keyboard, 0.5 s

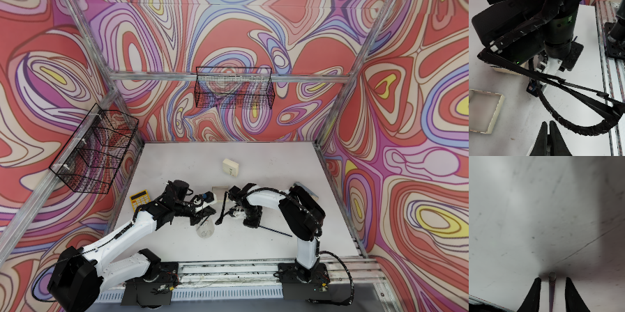R 120 894 341, 25 96 -9, 31 1 95, 26. L -74 752 335, 81 56 16, 21 -2 -98, 5. Camera 911, 2 76 65, 100 -2 0

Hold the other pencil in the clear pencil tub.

R> a22 r48 s10 i6 e3 j11 z66 L> a1 r45 s8 e1 l11 x4
